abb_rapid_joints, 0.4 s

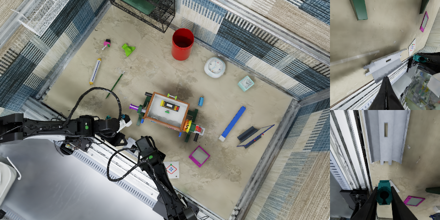R joints 61 84 54 -62 -1 -30, 109 -105 75, -4 -1 -100, 100 1 -4, 28. L joints -52 63 25 -17 23 -60, 106 60 64, 0 -64 -77, 1 -77 64, 0. Camera 163 -126 1189, 16 9 -98, 53 -85 0
T_ROB_R: MoveAbsJ [60.8,83.8,54.4,-62.3,-1.2,-29.7], vmax, fine, tool0;
T_ROB_R: g_MoveTo 27.7;
T_ROB_L: MoveAbsJ [-52.4,63.1,24.6,-17.3,22.9,-59.9], vmax, fine, tool0;
T_ROB_L: g_MoveTo 0.0;

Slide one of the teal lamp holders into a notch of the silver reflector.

T_ROB_R: MoveAbsJ [61.8,83.5,52.2,-58.4,0.4,-28.7], vmax, fine, tool0;
T_ROB_R: g_MoveTo 0.0;
